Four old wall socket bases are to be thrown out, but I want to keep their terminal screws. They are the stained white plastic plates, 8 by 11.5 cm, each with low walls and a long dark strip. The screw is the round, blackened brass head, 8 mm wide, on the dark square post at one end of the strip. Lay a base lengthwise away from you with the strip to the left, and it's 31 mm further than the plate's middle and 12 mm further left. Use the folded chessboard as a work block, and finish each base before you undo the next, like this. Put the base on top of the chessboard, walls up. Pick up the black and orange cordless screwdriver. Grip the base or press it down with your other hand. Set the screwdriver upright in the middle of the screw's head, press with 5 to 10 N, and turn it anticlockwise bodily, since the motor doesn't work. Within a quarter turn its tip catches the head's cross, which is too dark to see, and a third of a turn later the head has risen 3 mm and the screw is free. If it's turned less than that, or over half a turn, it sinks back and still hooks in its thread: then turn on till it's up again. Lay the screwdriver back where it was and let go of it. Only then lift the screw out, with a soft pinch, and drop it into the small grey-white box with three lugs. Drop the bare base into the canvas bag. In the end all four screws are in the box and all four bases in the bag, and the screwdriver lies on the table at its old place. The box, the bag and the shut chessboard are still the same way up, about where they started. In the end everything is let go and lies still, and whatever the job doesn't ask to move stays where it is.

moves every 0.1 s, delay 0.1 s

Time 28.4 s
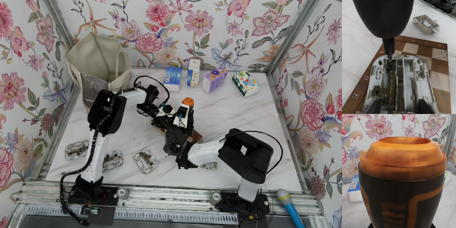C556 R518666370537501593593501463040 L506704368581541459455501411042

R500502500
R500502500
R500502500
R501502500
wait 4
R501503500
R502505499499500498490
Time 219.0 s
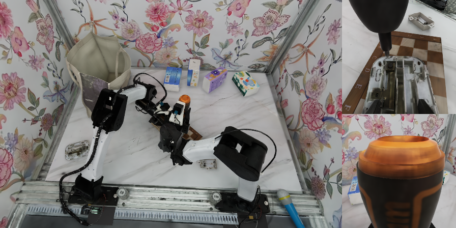C556 R515666372541501591591501459039 L503704371579541454449501414042

hold
hold
hold
hold
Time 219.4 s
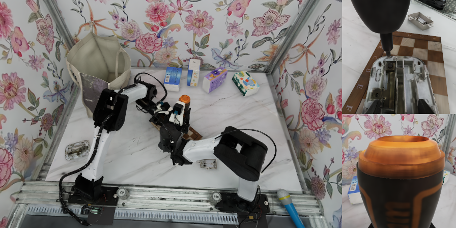C556 R515666372541501591591500459039 L503704371578541453448501414042

hold
hold
hold
hold
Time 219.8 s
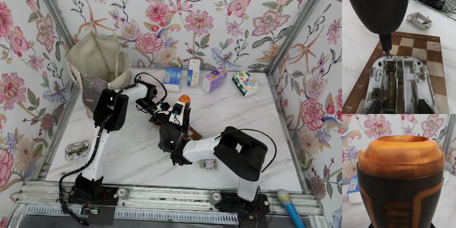C556 R515666372541502591591500459039 L503704371578541452448501415042

R497501500
R494503500
R495503500
R496503501
R497504501
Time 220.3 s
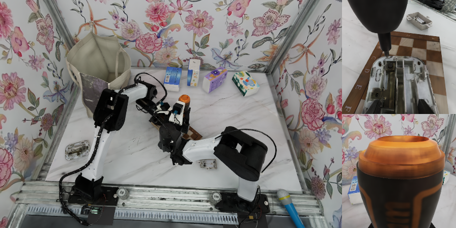C556 R515666372541501591591500459039 L503704371578541452447501415042

R497504501
R497504501
R497504501
R497505501
R498505501
R499506500
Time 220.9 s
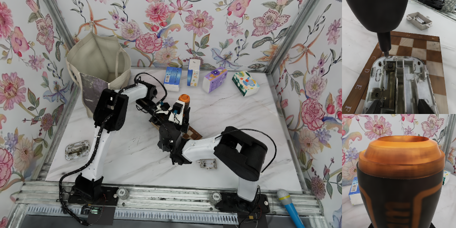C556 R514665373541501591591501459039 L503704371578541452447501415042

R499504500
R500502500
hold
hold
